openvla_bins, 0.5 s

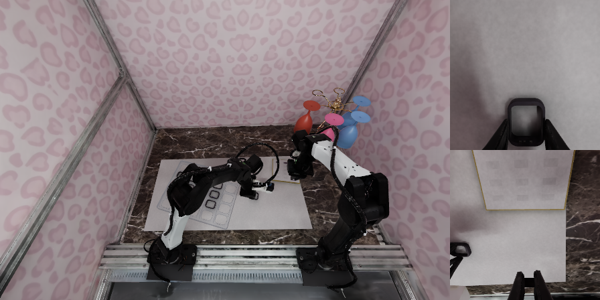R 313 126 852, -3 63 77, 98 16 -8, 12. L 136 215 914, 37 63 69, -21 77 -60, 37. Camera 887, -5 -61 -79

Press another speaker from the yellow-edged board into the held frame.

128 128 128 128 128 128 0 128 129 129 127 127 128 141
